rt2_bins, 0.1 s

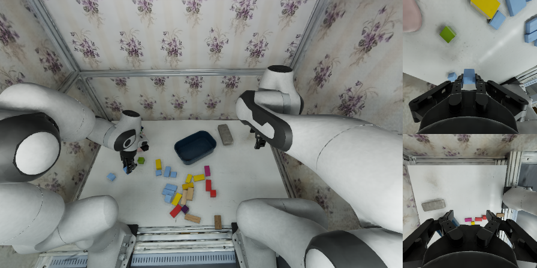R 328 -314 309, -3 -2 -100, -100 1 3, 85. L 303 299 109, -27 28 -92, -74 -68 1, 27. Camera -124 -66 895, 64 -2 -77, -2 -100 1

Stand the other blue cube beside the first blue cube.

0 128 128 128 128 128 128 0 137 147 132 131 130 148 255
